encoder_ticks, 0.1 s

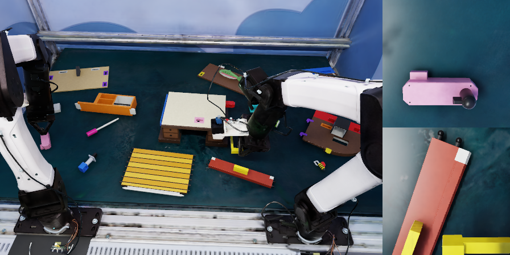R joints 29 77 48 -51 -13 -61, 192 -156 67, 2 26 -96, 100 1 2, 10. L joints 17 97 69 -63 -15 -101, 261 426 77, -12 24 -96, 89 45 0, 68. Camera -296 -34 686, 67 3 -74, 4 -100 0
2379,2925,2593,1470,1901,1356,10,2240,3151,2828,1328,1879,902,68

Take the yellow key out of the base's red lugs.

2384,2913,2587,1455,1896,1357,0,2240,3151,2828,1328,1879,902,68
